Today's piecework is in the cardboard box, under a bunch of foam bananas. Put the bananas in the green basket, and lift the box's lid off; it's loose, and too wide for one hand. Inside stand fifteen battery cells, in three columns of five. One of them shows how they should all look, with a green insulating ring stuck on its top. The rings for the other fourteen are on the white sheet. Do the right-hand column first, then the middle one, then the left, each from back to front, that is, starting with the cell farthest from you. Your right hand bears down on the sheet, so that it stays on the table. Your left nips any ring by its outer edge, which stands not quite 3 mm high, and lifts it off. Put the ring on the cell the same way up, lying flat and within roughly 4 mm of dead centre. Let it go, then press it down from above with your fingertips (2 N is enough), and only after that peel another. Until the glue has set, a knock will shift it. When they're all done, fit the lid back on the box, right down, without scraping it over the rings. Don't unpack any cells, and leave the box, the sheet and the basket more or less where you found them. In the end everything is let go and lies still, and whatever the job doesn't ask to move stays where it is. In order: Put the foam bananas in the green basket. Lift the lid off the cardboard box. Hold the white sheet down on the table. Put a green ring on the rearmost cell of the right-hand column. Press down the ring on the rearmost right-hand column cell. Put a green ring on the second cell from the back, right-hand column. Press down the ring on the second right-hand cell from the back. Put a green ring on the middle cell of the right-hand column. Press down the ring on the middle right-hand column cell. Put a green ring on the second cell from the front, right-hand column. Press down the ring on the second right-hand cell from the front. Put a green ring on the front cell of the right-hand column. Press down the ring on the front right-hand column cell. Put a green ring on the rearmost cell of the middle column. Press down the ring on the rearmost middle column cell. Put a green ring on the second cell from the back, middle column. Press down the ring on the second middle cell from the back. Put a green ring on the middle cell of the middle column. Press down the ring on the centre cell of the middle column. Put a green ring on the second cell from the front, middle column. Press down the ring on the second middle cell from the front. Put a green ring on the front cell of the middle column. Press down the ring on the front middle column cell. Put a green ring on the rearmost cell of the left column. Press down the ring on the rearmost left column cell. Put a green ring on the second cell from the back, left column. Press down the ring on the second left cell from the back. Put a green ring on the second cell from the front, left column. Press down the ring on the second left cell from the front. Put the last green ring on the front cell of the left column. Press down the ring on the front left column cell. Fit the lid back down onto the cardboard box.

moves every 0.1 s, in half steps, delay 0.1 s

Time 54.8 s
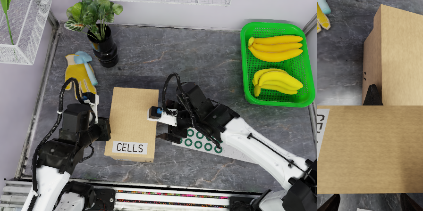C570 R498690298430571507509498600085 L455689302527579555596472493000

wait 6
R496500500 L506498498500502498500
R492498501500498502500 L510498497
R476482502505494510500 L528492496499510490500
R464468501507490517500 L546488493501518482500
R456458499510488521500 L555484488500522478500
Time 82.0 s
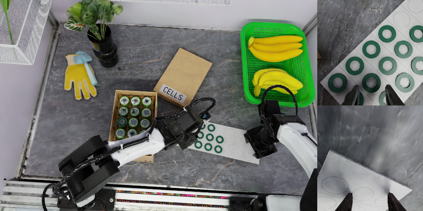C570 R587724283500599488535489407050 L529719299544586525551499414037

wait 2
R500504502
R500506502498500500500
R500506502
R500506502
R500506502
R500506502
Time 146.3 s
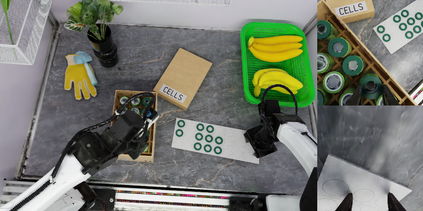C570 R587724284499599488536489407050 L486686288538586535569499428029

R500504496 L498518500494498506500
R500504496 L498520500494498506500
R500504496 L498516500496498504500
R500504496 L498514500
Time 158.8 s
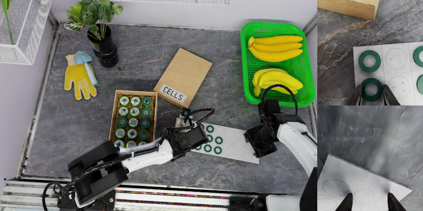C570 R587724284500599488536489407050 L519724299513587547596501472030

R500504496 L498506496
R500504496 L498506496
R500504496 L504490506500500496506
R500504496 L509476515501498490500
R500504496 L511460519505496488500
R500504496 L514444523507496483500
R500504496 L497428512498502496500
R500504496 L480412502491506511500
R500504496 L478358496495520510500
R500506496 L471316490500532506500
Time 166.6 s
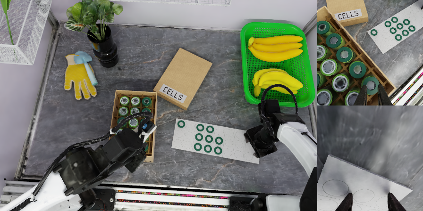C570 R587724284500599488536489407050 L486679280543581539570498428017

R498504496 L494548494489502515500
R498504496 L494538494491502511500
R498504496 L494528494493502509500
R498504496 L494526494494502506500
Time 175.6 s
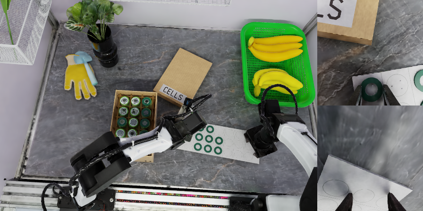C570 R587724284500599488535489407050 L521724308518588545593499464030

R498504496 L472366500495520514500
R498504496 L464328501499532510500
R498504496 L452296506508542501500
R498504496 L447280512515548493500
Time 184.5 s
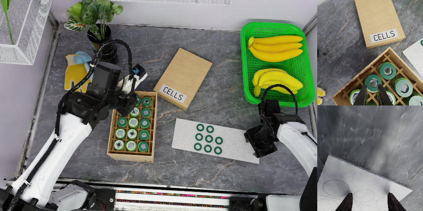C570 R587724284500599488535489407050 L478677320540581543570504429017

R498504496 L502504500
R498504494 L502522498492502503500
R498504494 L502538496488502505500
R498504496 L500552496485502507500
R498504496 L499556492483500507500
R498504496 L497550490485500507500
R498504494 L497544488486500505500
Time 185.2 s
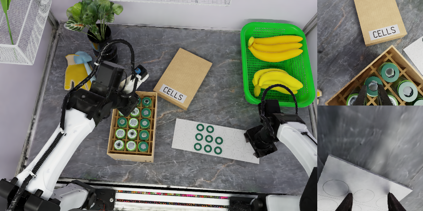C570 R587724284500599488535489407050 L479682321538584539570502429017

R498504494 L497536488488500505500
R498504496 L497534488490500505500
R498504494 L497534488490500505500
R498504494 L495536488488500505500
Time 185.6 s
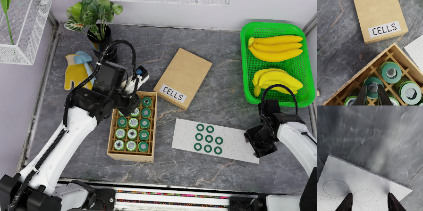C570 R587724284500599488535489407050 L479684320537585537570501428017

R498504494 L497534488490500505500
R498504494 L497530488490500505500
R498504494 L497526488492500503500
R498504496 L497524490492500503500
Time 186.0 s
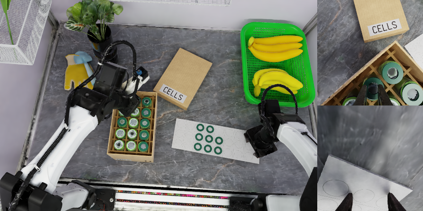C570 R587724284500599488535489407050 L479686320536586536570500428017

R498504496 L497524490492500503500
R498504494 L497524490492500503500
R498504494 L497520490494500502500
R498504494 L497514492
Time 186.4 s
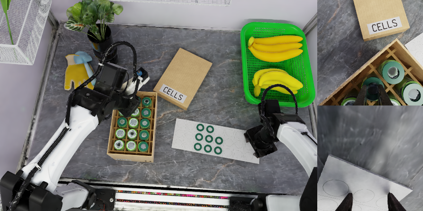C570 R587724284500599488535489407050 L479687320536587535570500428017

R498504494 L497514492
R498504496 L495514492494500502500
R498504494 L495514490494500502500
R498504494 L498486500504500500500
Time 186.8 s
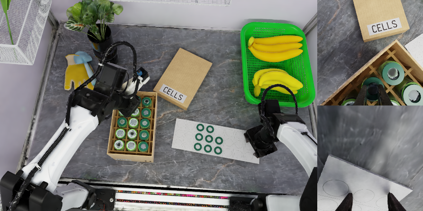C570 R587724284500599488535489407050 L479687320537586535570500428017

R498504494 L501458508514500495500
R498504494 L500440504519500492500
R498504496 L498422502523500490500
R498504494 L502410494521496492521
R498504494 L507410487514492495521
R498504494 L558424472512492493511
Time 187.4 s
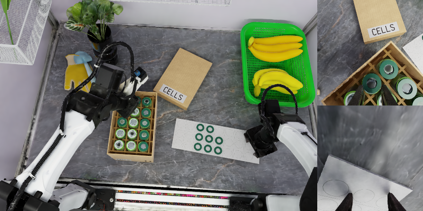C570 R587724284500599488535489407050 L478681319538584539570501429037

R498504494 L607436458513496489500
R498504494 L646462439513502487500
R498504496 L654474440515502483500
R498504494 L653502450515500481500
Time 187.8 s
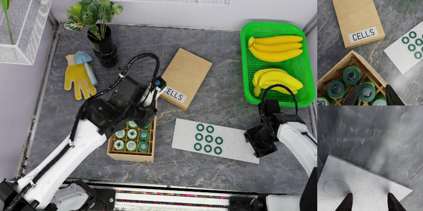C570 R587724284500599488535489407050 L495678308541584536565501424037

R498504496 L651534456510498479500
R498504494 L639568459507498481500
R498504494 L633578462509498481500
R498504494 L622572467509500481500
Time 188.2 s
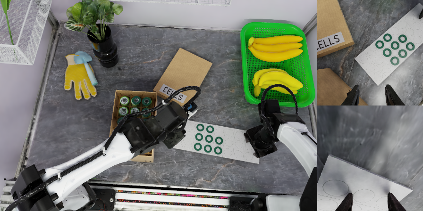C570 R587724284500599488535489407050 L516691295545584531559498419037

R498504494 L618564469509500481500
R498504494 L604554476509500481500
R498504494 L591550479507500485500
R498504496 L565544489505498492500
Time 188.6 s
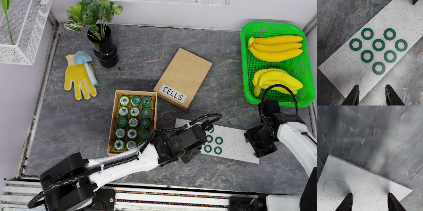C570 R587724284500599488535489407050 L531711285545585526555497416037

R498504494 L546540498504498498500
R498504494 L533526508504496498500
R498504494 L527514512506496498500
R498504494 L529492512507496491500
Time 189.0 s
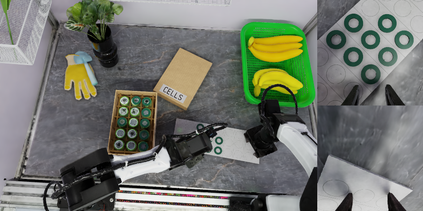C570 R587724284500599488535489407050 L532722283540589524555498416037

R498504494 L531480514509496489500
R498504494 L531472514509498487500
R498504494 L529472512509498489500
R498504494 L529474512507498489500
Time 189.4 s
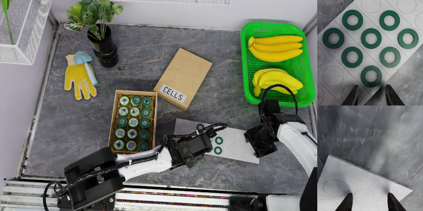C570 R587724284500599488535489407050 L533723283540588524555498416037

R498504494 L527474510507498489500
R498504494 L527474510507498491500
R498504494 L523478508505498492500
R498504496 L517484507504498494500
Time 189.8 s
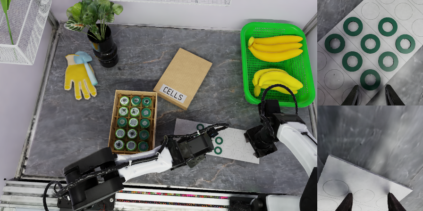C570 R587724284500599488535489407050 L536720284543586527555498417037

R498504494 L504494504
R498504494
R498504494
R498504496
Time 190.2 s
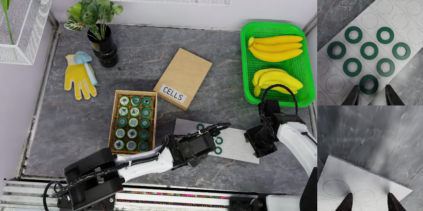C570 R587724284500599488535489407050 L537719285544586528556498417037

R498504494 L496510500498500502500
R498504494 L496516502498500504500
R498504494 L494524504498498506500
R498504494 L492528505497498508500
R498504494 L494520506498498506500
R498504494 L496512506
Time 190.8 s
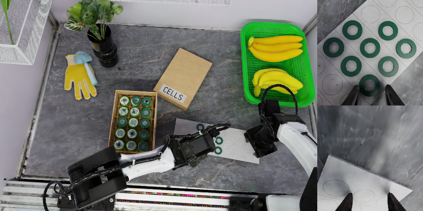C570 R587724284500599488535489407050 L536723284541587527556499417037

R498504494 L496510504
R498504494 L494514504498500504500
R498504494 L494514504
R498504494 L494512504
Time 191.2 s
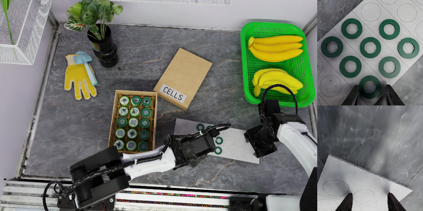C570 R587724284500599488535489407050 L536724285541587527556499417037

R498504494 L496506502
R498504494 L496506502
R498504494 L496508500
R498504496 L496506500
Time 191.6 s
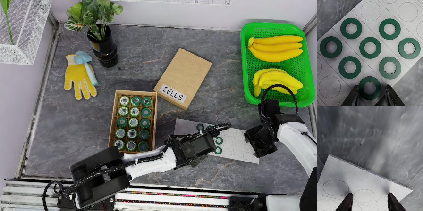C570 R587724284500599488535489407050 L536724285540587527556499417037

R498504494 L496506498
R498504494 L496506500
R498504494 L494506498
R498504494 L494506498
R498504494 L494506498
R498504494 L494506500
R498504494 L494506500
R498504494 L494506500
R498504494 L494506500
R498504494 L494506500
R498504494 L494506500
R498504494 L494506500
R498504494 L494504498498498502488
R498504494 L496504498498498502488
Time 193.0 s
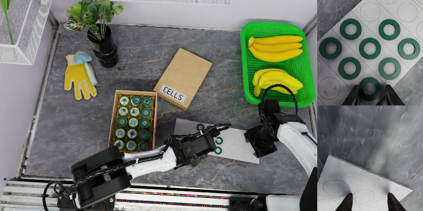C570 R587724284500599488535489407050 L536724285540587527556500417035

R498504494 L496506496498500502493
R498504494 L496506494
R498504494 L496506494
R498504494 L496506494
R498504494 L504486506502498496506
R498504494 L513468515503496490500
R498504494 L514452521505494486500
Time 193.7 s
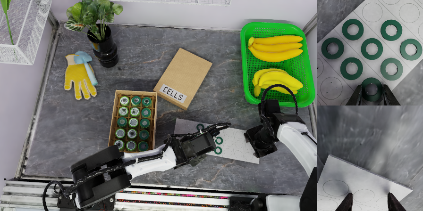C570 R587724284500599488535489407050 L536724285540588527556499417030

R498504494 L514436525507494481500
R498504494 L493426517502498498500
R498504494 L472414506497502512500
R500504494 L449374512499502514500
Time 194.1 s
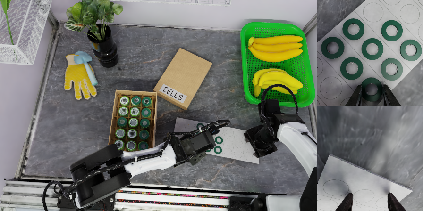C570 R587724284500599488535489407050 L535723286539589525556498417030

R498504494 L431346515503502508500
R498504494 L413332523508500497500
R498504494 L404330527509498491500
R500504494 L398338530511498489500
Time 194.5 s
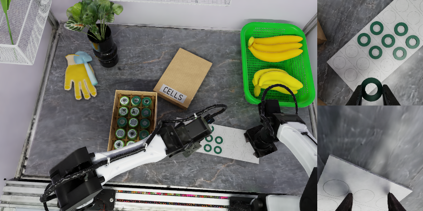C570 R587724284500599488535489407050 L522702292533590526559502419030

R498504494 L398346530511500487500
R498504494 L394362532515500485500
R500504494 L390374536517500481500
R498504494 L390408536519500481500
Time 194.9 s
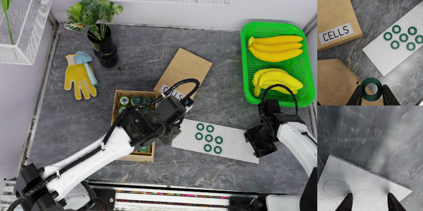C570 R587724284500599488535489407050 L506685299535588532563502423030

R498504494 L392436534519502483500
R498504494 L405472523515502487500
R500504494 L417490520511502489500
R500504494 L443502514505504492500
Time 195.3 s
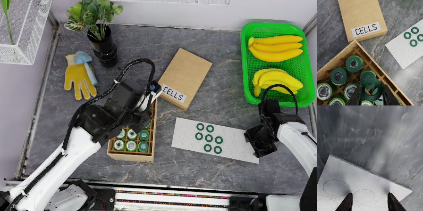C570 R587724284500599488535489407050 L486679307537585538569503428030

R498504494 L463508511504504494500
R498504494 L486506505504506496500
R498504494 L498506502504506496500
R500504494 L506496504506504494500
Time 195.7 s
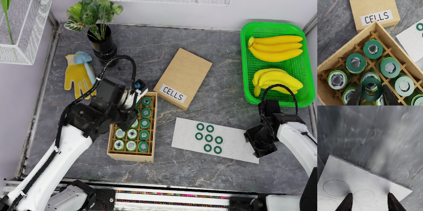C570 R587724284500599488535489407050 L477684309535587535570501429030

R500504494 L508490505508504493500
R498504494 L512484505510504493500
R500504494 L512480505509504491500
R498504494 L512480505509504491500
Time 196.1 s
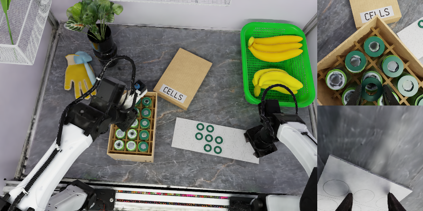C570 R587724284500599488535489407050 L477685309534587534570500429030

R498504494 L512480505509504491500
R498504494 L510482503510502493500
R500504494 L508484501508502495500
R500504494 L504486500506502496500
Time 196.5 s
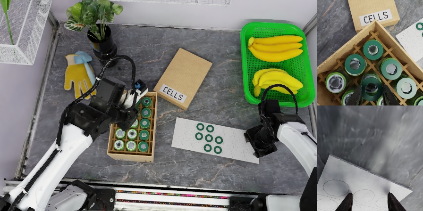C570 R587724284500599488535489407050 L478685309536586536570500428030

R498504494 L504488500
R498504494 L502494500
R498504494
R498504494
